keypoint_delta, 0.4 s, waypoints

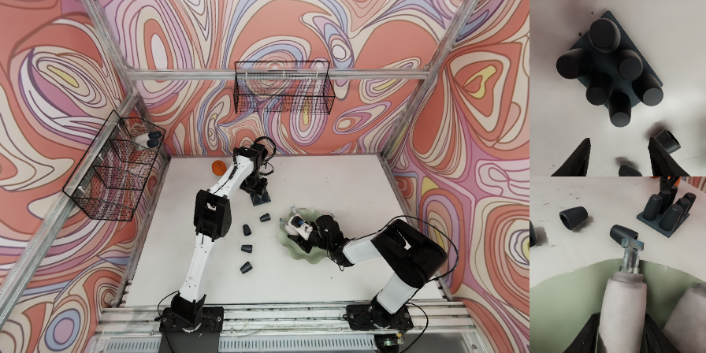R 106 854 409, -70 52 49, 51 -11 85, 41. L -48 815 574, 4 100 8, 93 -1 -37, 54. Camera 896, 0 78 63, 100 1 0

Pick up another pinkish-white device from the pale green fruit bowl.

R500498501500496507496495499 L502496496498500497507502494
